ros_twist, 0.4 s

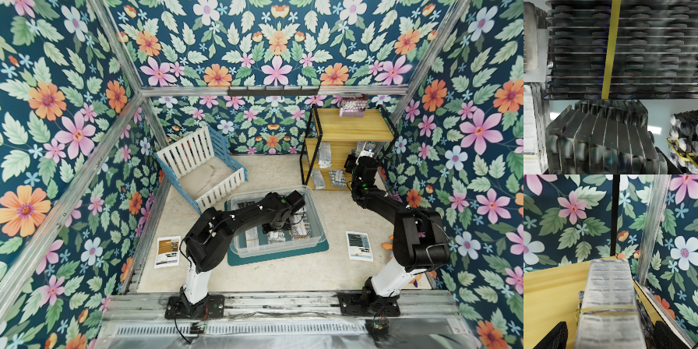R 507 -356 228, 91 -38 -17, -38 -92 1, 69. L 268 18 70, 22 4 -98, 15 -99 0, 61. Camera -120 73 885, 63 -1 -77, -1 -100 0

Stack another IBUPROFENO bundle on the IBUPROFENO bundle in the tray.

right_twist: {linear: {x: 0.001, y: -0.001, z: -0.004}, angular: {x: 0.00, y: 0.00, z: -0.01}}
right_gripper: {position: 0.061}
left_twist: {linear: {x: 0.002, y: -0.001, z: 0.000}, angular: {x: 0.00, y: -0.01, z: 0.00}}
left_gripper: {position: 0.072}
